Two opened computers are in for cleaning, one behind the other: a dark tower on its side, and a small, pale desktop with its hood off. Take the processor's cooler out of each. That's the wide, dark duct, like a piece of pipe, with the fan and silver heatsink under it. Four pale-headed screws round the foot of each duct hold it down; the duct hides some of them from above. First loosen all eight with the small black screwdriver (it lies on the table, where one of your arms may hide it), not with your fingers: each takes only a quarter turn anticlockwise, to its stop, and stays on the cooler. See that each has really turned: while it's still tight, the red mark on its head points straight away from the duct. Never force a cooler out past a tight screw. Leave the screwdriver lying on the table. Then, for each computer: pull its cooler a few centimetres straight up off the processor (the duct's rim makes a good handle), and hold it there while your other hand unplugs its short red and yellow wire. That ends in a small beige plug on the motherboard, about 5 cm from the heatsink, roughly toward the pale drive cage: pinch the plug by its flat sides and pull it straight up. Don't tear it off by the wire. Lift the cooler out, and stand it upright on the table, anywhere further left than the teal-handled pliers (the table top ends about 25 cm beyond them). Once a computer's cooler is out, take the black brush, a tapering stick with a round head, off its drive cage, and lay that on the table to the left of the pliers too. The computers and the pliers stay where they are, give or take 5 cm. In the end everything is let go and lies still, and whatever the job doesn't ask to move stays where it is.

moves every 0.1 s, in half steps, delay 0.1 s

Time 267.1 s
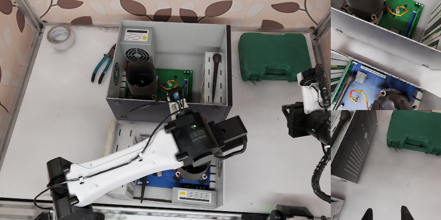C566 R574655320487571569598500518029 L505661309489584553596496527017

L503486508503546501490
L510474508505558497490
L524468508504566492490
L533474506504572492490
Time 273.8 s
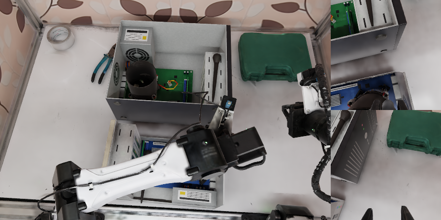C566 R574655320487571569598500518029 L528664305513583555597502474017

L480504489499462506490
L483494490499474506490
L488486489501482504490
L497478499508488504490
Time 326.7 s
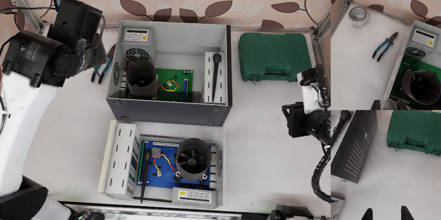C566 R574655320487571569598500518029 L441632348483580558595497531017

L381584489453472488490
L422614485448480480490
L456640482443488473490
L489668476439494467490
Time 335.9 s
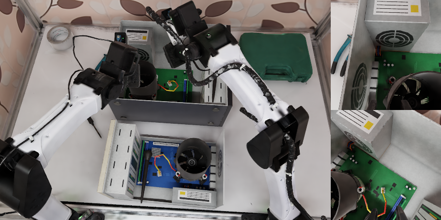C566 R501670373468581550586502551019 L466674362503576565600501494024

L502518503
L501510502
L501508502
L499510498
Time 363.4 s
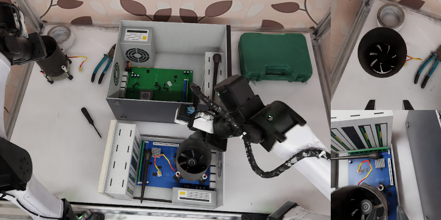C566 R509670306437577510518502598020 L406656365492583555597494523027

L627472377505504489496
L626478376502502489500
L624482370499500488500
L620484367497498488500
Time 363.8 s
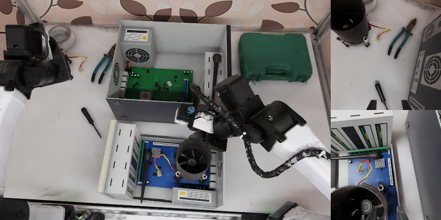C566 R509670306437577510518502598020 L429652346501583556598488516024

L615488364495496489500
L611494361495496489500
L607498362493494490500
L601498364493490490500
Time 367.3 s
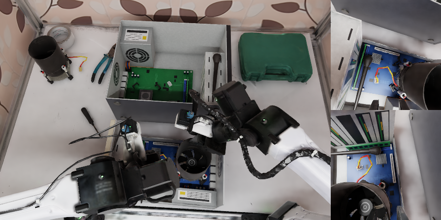C566 R510678305438578508518504598020 L485663291516584552596474511020

R501526502505500504500
R501512502505500504500
R501500502505500504500
hold
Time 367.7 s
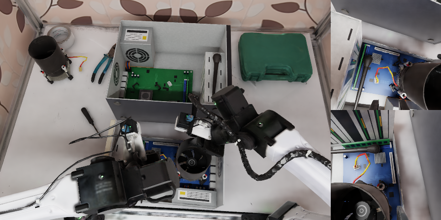C566 R509681306437577509518502598020 L485663291516584552596474511020

R505504497
R505504497
R503502498500498500480
R502500499500498500480
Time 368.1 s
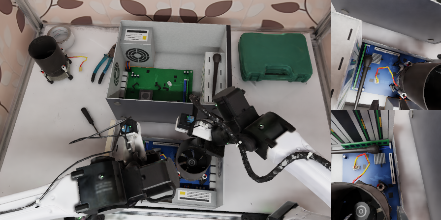C566 R510681306436576510518502598010 L485663291516584552596474511020

R501502497500498500491
R501502497500498500491
R501502497500498500491
R501494497
R501486497
R499476498
R499468498
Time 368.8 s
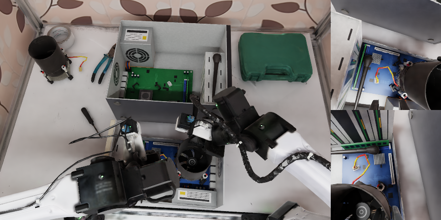C566 R510681305437577510518501598010 L485663291516584552596474511020

R499460498
R497452502
R493448505
R495448506
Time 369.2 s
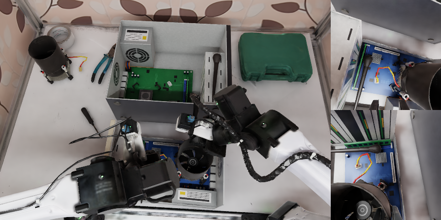C566 R510678304438578509516502599009 L485663291516584552596474511020

R493458507
R491466508
R491472508
R491472511503502505491
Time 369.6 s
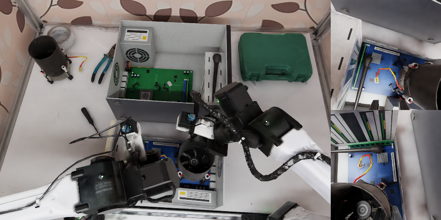C566 R511676304438578508516503599009 L485663291516584552596474511020

R490470514503504505491
R488470515505502507491
R489474512505502507491
R493486507
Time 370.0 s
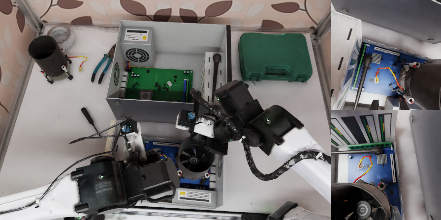C566 R510673305437577509516501599009 L485663291517584552596474511020

R495496503
R495496503
R495496503
R495496503
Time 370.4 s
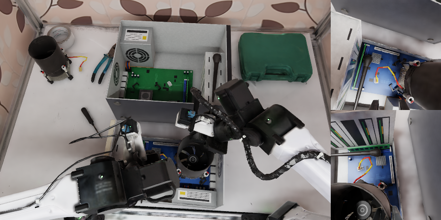C566 R510673305437577509517502599009 L485663291517584552596474511020

R497496502
R498496501
hold
hold
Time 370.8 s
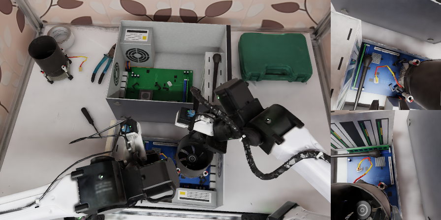C566 R510673306437577510517501599009 L485663291517584552596474511020

hold
R503498501498500497491 L512532499492500513500
R508500502497500492492 L523564501486498526500
R512500504498500489491 L528596503484500533500
R520508501495500486492 L524614503484498530500
R521512498495500486492 L512612504490498517500
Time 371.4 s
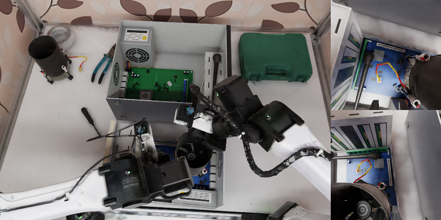C566 R509671307437577510517501599009 L489674291505589546599488512020

R521516498495500486492 L505614504494498509500
R518516495497500488492 L499614503
R518514498499500488492 L501608502
R516514499500502490492 L501594502
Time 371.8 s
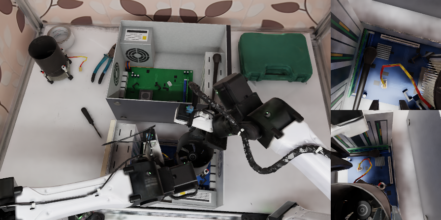C566 R510671306438578508516503599009 L488690290501590544599493512020

R516512499500502490492 L498582501
R513510498500502493492 L501556502
R511508498 L499536503
R506506498 L499522503
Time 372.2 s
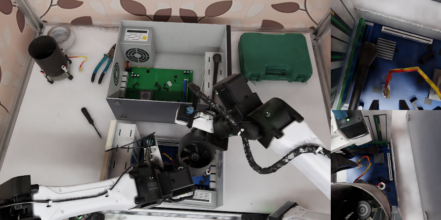C566 R511672307441580509517502599009 L489697290503590544599491512020

R504504499 L494522502
L488522501
L487522499499498506500
L487520499499498506500
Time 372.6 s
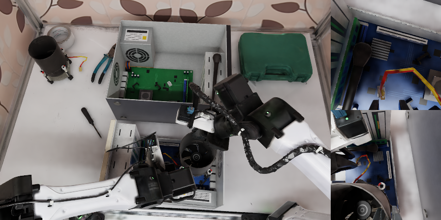C566 R512672307442581509517502598009 L489698290504590544599490512020

R501502497 L490514500
L496506501
hold
hold
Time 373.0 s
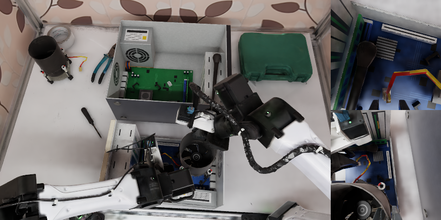C566 R512673307442581509517502598009 L488700290502590544599492512020

hold
hold
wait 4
L502512499
L504522495
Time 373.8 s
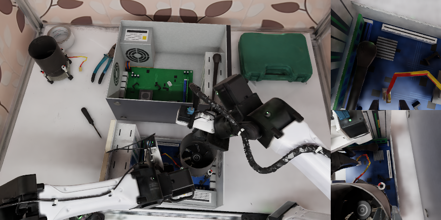C566 R512673307442581509517502598009 L488700290502590544599492513020

L505528494
L507518495
L509512499
L509510499
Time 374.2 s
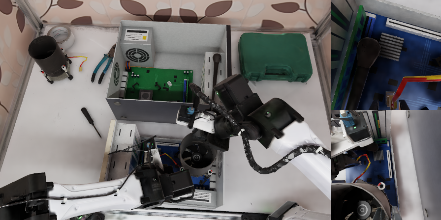C566 R512673306442581509517502598009 L488704290500590544599493514020

L509514499
L506516498
L509516499
L506512498
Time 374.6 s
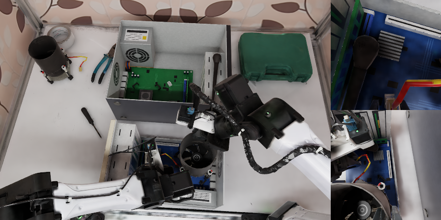C566 R512673306442581509517502598009 L488707290500590543599493514020

L507506500
L506500498
L506498498
L506498498
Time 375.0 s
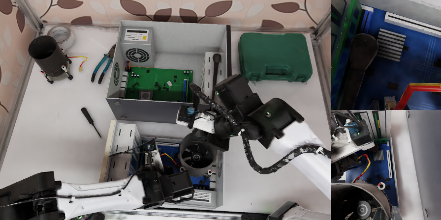C566 R512673306442581509517502598009 L488708290501590544599492514020

L504498499
L503498498
L503498498
hold
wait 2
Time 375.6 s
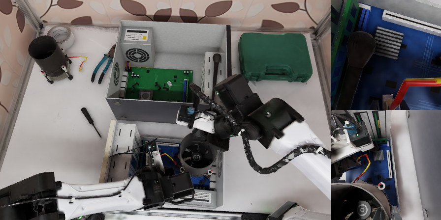C566 R512673306442581509517502598009 L489708289502590544599492513020

L501498502500500500480
L501500502500500500480
L500500500500500500494
hold
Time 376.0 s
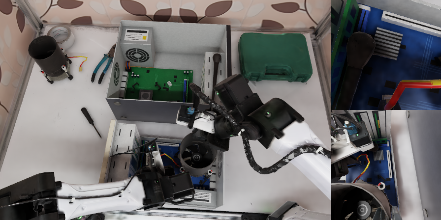C566 R512673306442581509517502598009 L489708290502590544599492513005

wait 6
L501492502
L501488502
L501482502
L501476502
L502474496
L503474491
